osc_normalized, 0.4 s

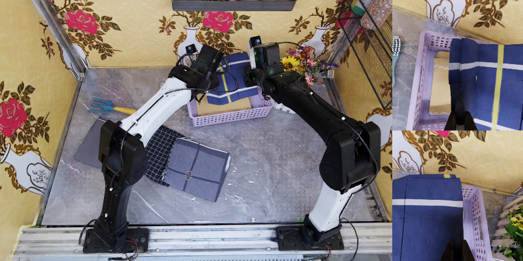R 522 -155 220, 81 4 -58, 15 -98 14, 9. L 485 16 212, 69 -12 -71, 15 -94 31, 9. Camera -86 44 839, 51 0 -86, -1 -100 -1

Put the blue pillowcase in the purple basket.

[0.105, 0.013, -0.310, -0.046, 0.246, -0.026, 1.00, 0.090, 0.013, -0.288, -0.044, 0.222, -0.073, 1.00]
